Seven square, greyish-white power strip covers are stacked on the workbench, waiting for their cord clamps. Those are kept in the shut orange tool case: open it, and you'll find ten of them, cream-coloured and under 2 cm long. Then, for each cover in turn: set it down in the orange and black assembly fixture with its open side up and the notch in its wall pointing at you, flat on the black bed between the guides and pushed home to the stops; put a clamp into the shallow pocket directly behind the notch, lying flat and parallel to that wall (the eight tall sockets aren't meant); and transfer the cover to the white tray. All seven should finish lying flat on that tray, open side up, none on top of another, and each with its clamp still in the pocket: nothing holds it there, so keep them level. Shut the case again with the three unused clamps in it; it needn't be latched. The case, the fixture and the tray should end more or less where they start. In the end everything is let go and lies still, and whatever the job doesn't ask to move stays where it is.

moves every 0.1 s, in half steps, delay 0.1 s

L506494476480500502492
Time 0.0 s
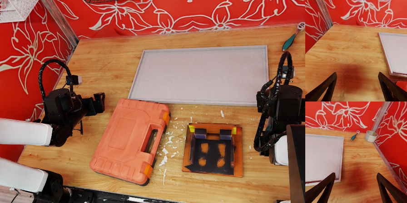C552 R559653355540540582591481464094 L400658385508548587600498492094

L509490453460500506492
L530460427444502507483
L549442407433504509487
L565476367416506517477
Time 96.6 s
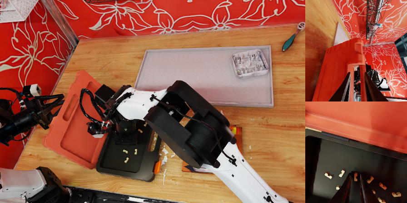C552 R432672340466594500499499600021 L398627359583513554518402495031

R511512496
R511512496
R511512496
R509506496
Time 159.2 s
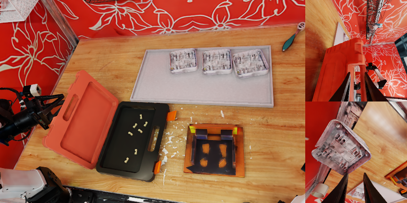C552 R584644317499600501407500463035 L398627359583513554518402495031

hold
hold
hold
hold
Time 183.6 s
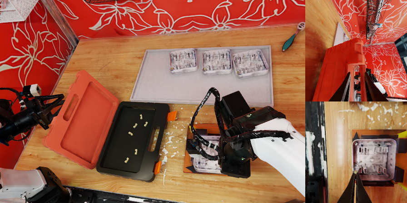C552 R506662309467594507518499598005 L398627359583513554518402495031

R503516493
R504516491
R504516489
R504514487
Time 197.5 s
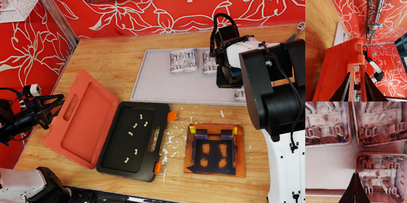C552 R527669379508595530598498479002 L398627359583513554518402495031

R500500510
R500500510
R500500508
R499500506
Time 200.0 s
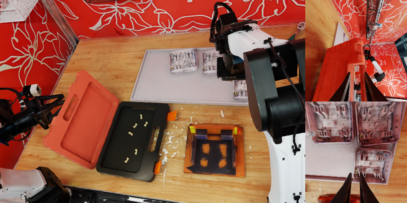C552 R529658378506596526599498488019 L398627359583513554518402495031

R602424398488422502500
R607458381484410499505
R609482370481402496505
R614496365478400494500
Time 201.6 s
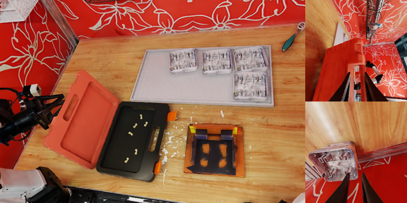C552 R601651323501600501546499589028 L398627359583513554518402495031

R493494497498494502500
R493494497
R493496497
R493496497
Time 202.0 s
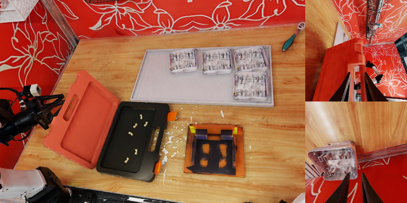C552 R601651323502600501544498590028 L398627359583513554518402495031

R491498496
R491498496
R493500497
R496498499
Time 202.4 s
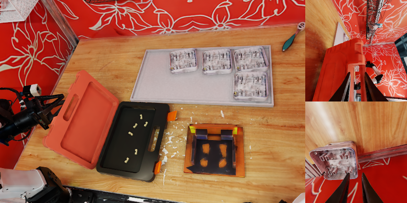C552 R601650323501600500543499590028 L398627359583513554518402495031

hold
hold
hold
hold
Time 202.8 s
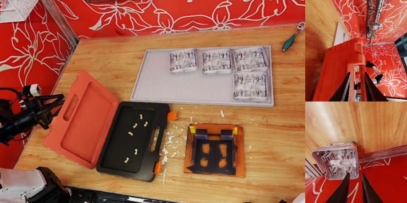C552 R600650323500600500543500590028 L398627359583513554518402495031

R502512508502502498500
R501524514
R503534514
R502544508
R500546498
R497542495500504500500
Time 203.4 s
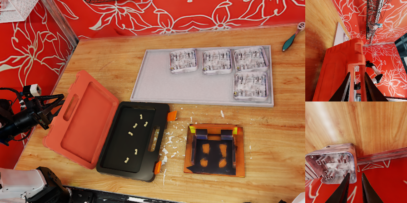C552 R600653324500600500542500591028 L398627359583513554518402495031

R499530496
R502518500
R504512501
R504512499
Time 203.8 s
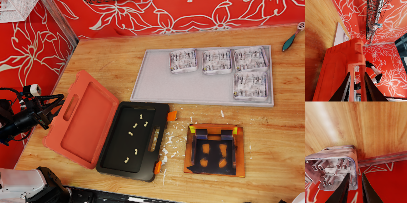C552 R599657324500600500542500591028 L398627359583513554518402495031

R502512500
R502510498
R502506500
hold
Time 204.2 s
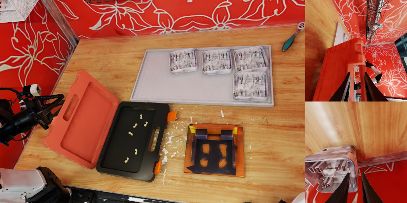C552 R599658324500600500543500590028 L398627359583513554518402495031

hold
hold
hold
R500502498498500502482
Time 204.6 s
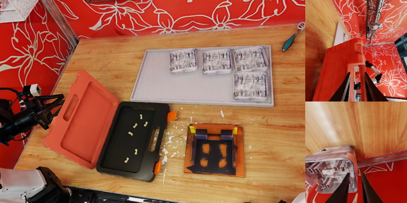C552 R600658324501600501544499590028 L398627359583513554518402495031

R500500498498500502482
R498500498498500500480
R498496500500498500489
R495496497498498502500
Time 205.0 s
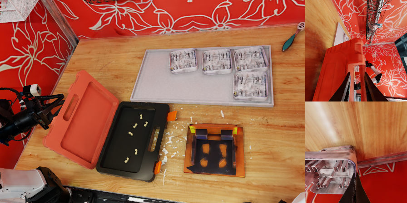C552 R600659324500600500544500590002 L398627359583513554518402495031

R493496493
R491478494499500504500
R491458496
R454452513500498502499
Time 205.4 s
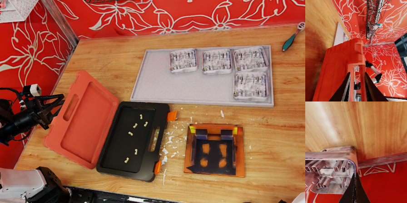C552 R599658323499600499544501590002 L398627359583513554518402495031

R419452534506496499499
R370462546506494499499
R343470550506492499499
R333478541506494501499
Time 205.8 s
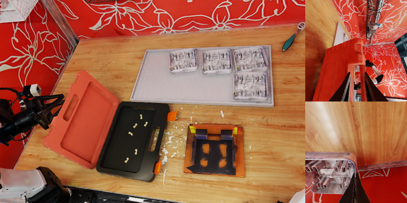C552 R586654329499600499539501592002 L398627359583513554518402495031

R333484533506498501499
R337486510507500503499
R338486493507500503499
R340488475509502502499
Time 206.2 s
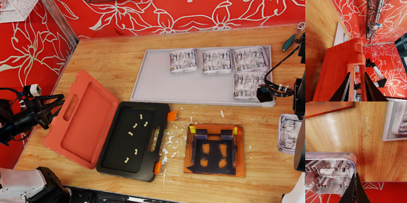C552 R557654333499600498530503595002 L398627359583513554518402495031

R340488466509502502499
R342490462509502504499
R342492464509502504499
R357494467509502504499
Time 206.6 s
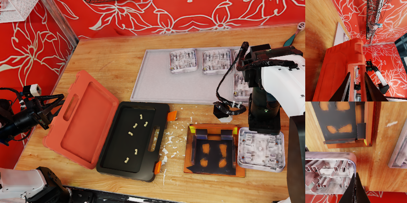C552 R530653326499600498522502598002 L398627359583513554518402495031

R370496473507502507499
R401500485509506506499
R423504493510506508499
R441512499507506507499
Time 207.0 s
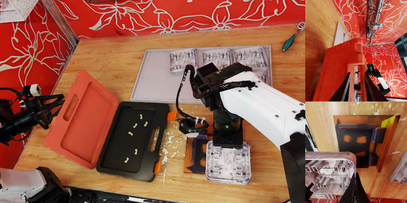C552 R510654321499600500516501599002 L398627359583513554518402495031

R445518503505506507499
R451522501503504505499
R457524498501502504499
R469514500
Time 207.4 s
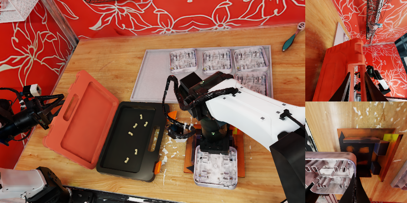C552 R503657319499600500517500599002 L398627359583513554518402495031

R480506504503500505499
R487500505505500505499
R489500504503500505499
R491498504503500505499
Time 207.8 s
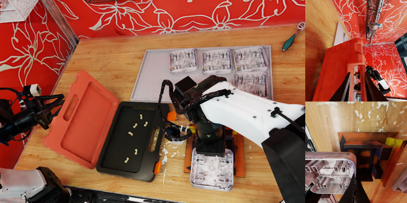C552 R501658319499600500517501598002 L398627359583513554518402495031

R491498504503500505499
R490498502
R492498502
R494498501
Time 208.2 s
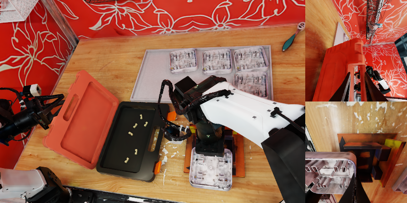C552 R501658319498600500517500598002 L398627359583513554518402495031

hold
hold
hold
hold
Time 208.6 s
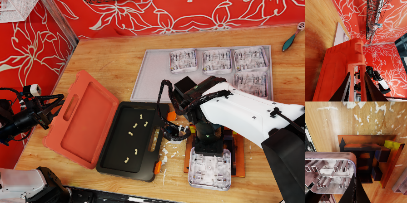C552 R500659320497600501517500598002 L398627359583513554518402495031

hold
hold
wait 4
R500508500502498500499
R498516502502496502499
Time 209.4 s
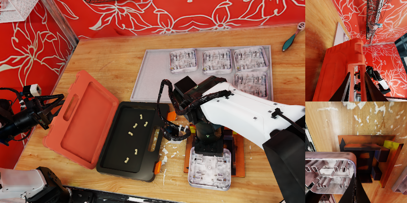C552 R500658320497600501517500598002 L398627359583513554518402495031

R504516501
R509512502502496498499
R515506503501498496499
R521504502502498491499
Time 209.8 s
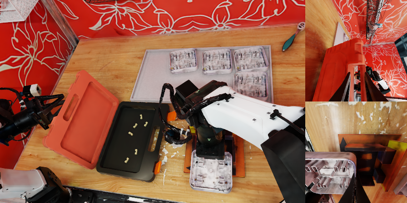C552 R500661318497600500516500599002 L398627359583513554518402495031

R519504502502498491499
R517502505503498493499
R514502507503500493499
R514504507502500491499
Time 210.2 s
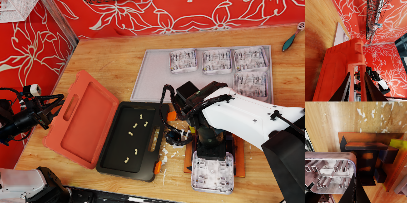C552 R501661318498600500516500599002 L398627359583513554518402495031

R512508510502500491499
R510510510502500489499
R508516511502500491499
R506520509500500492499
R502526512499498494499
R500528512
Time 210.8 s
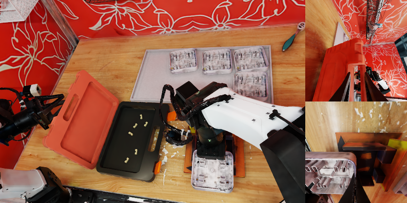C552 R501662319499600502516498599002 L398627359583513554518402495031

R503526524
R505522534499496496499
R510516549
R510510563501496496499
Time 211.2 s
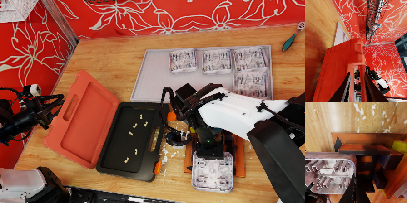C552 R501665320501600500515500599002 L398627359583513554518402495031

R510504571504498497499
R512504571505498497499
R510506561505498497499
R508506551505498497499
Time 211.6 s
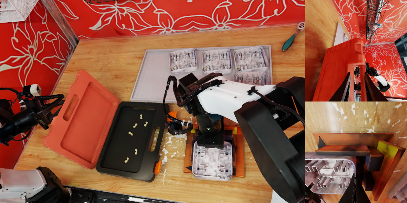C552 R502666329501600500516500599002 L398627359583513554518402495031

R505506534
R504506522502498498499
R503508516
R505510513498498498499
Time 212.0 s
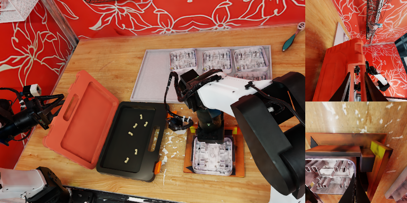C552 R503667332501600501516499599002 L398627359583513554518402495031

R505510513
R504508511
R502506512
R502504512
R502504512
R502504512
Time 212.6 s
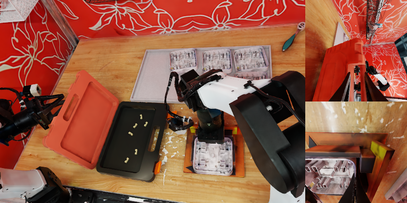C552 R503667332501600500516500599002 L398627359583513554518402495031

R502504512
R503504505
R501502504
hold
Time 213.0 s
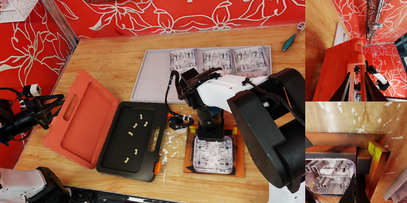C552 R503668333501600500515500599002 L398627359583513554518402495031

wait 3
R504498507504502497499
R505498515507502496499
R504498511506502499499
R503498505
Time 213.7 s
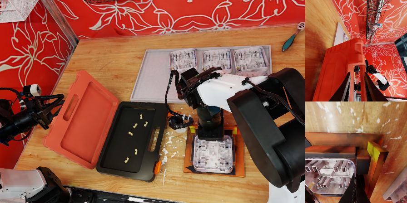C552 R503668334502600500515500599002 L398627359583513554518402495031

R502500502502502500499
R504502499500502500499
R504502499
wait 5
R504502499
R504502497
R504502497
hold
hold
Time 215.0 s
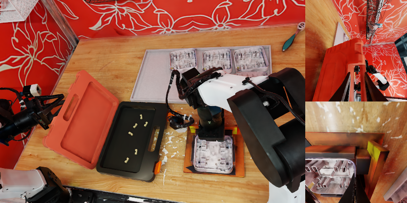C552 R503668334501600500516500599002 L398627359583513554518402495031

hold
R500502500
R498504502
R498504500500500500514
R499506496500500500513
R500504488498500498518
R500502480496500499508
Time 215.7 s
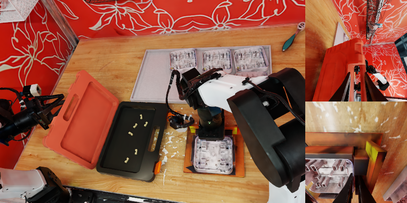C552 R504669334502600501516498599015 L398627359583513554518402495031

R498492482
R498484488498500498500
R498468488496502501500
R497456486
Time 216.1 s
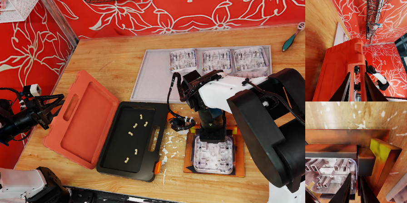C552 R505669332503600499517500599021 L398627359583513554518402495031

R482432493497508505500
R467416498500514508500
R414420517505526517500
R366432524507536527500
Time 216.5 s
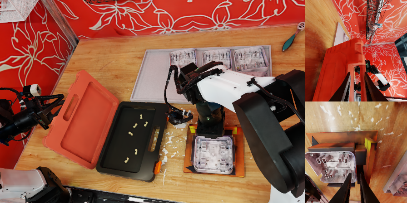C552 R502661334502600501521499598021 L398627359583513554518402495031

R329460530506540531500
R314490531502544530500
R313510533502546528500
R312510539506546529500
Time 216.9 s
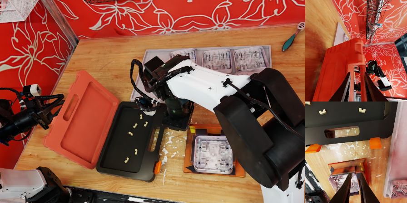C552 R478655339491599508536496593021 L398627359583513554518402495031

R321506544510544531500
R332506546512542530500
R353522539509536527500
R368538534511532522500
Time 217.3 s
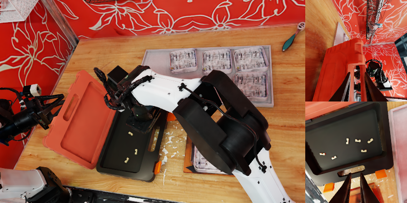C552 R452658345481597515553497585021 L398627359583513554518402495031

R400542522507522517500
R421536514505514513500
R447514510504508511500
R460498512506506509500
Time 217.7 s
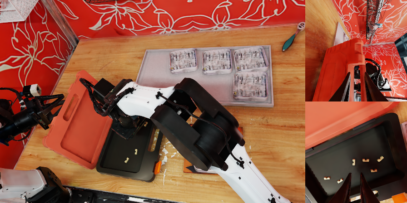C552 R439666346478596518561499579021 L398627359583513554518402495031

R471492510505504507500
R473492507505502507500
R474496505505500505500
R476496503503498505500
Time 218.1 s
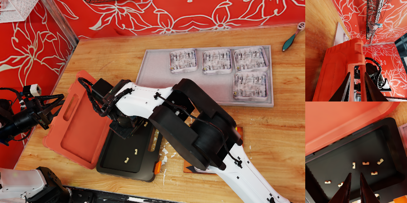C552 R438666347477595519563500578021 L398627359583513554518402495031

R478498502
R488500500
R494502501
hold
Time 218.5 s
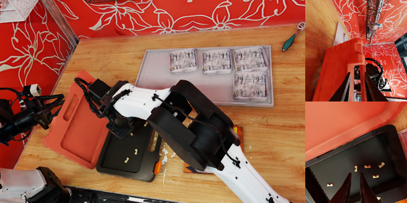C552 R435665348475595521563499578021 L398627359583513554518402495031

hold
hold
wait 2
R500512500502502502500
R498524500505504503500
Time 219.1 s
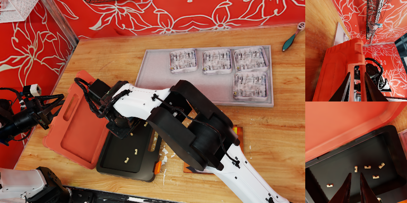C552 R435665348475594521563499578021 L398627359583513554518402495031

R502534498
R506538491500502498500
R505532495
R505528497
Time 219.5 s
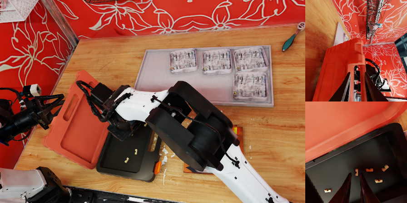C552 R434669348473594522563500577021 L398627359583513554518402495031

R511530492
R514530489497500495500
R514524489497500495500
R511518492
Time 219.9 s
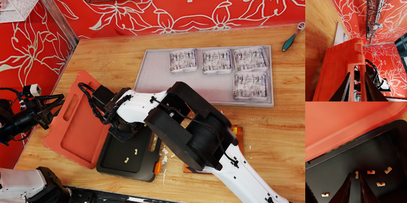C552 R434671348473594522563500577021 L398627359583513554518402495031

R511516494
R511516492
R511516492
R511516492
R511512494
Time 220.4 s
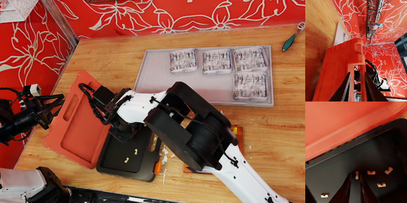C552 R434672348473594522563500577021 L398627359583513554518402495031

R507508496
R504504497
hold
hold
R502502500500500498488
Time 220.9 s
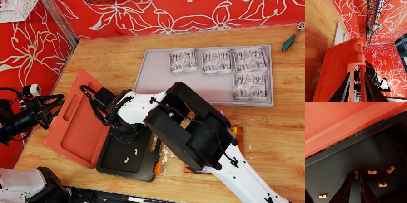C552 R435673347474594522563500577021 L398627359583513554518402495031

R502500500500500498488
R502500498498500500484
R502500500498500500491
R505502497498500498500
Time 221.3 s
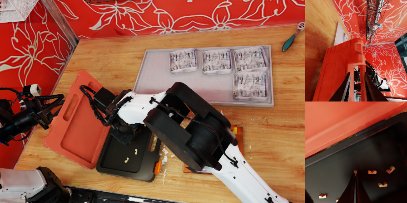C552 R435673347475594522563499577005 L398627359583513554518402495031

R507504493495498497500
R514480487495494497500
R523458481495490497496
R551426468498482498496
R577394454498474500496
R606388438503464505496
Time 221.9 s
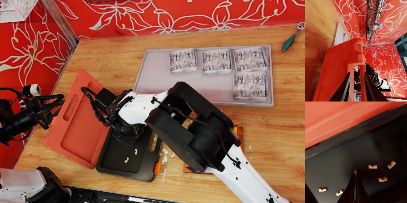C552 R440671343477596518560499580005 L398627359583513554518402495031

R622394439507460513496
R646428422504458511496
R648452416502456510496
R646464412502456510496
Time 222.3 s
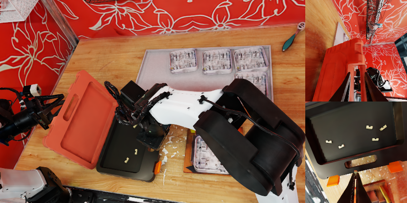C552 R463660331475596513547500588005 L398627359583513554518402495031

R642466413502454510496
R625470422504458509496
R608480430504460509496
R588494438502464508496
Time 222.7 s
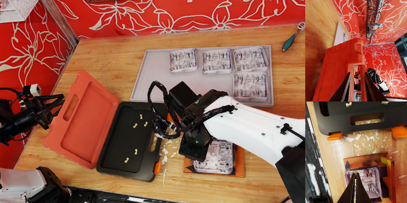C552 R488658319472595510533500595005 L398627359583513554518402495031

R576504442500468508496
R564510451502472508496
R555512457504476509496
R535510469502482508496
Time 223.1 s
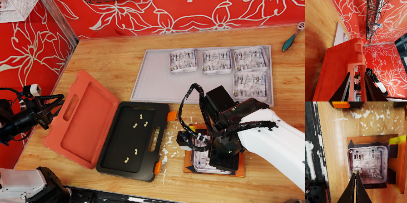C552 R503661312470595507523500597005 L398627359583513554518402495031

R516508478502488508496
R502500487501492506496
R495494493502494508496
R492488500504496507496
